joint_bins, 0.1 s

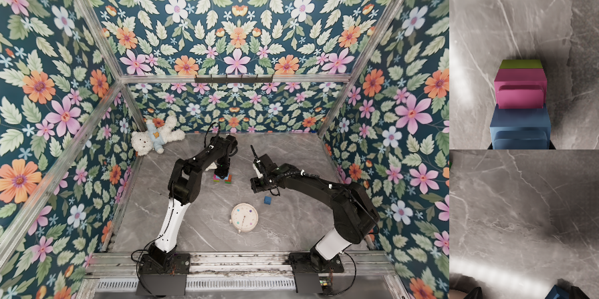R joints 35 95 63 -37 3 18, 310 -104 89, 32 16 -93, 28 -96 -7, 63. L joints -30 134 117 -72 1 -111, 395 72 56, -1 0 -100, 98 -17 -1, 31. Camera -118 62 886, 64 0 -77, -1 -100 0

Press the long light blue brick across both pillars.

123 132 131 118 122 140 173 128 128 128 128 128 128 0
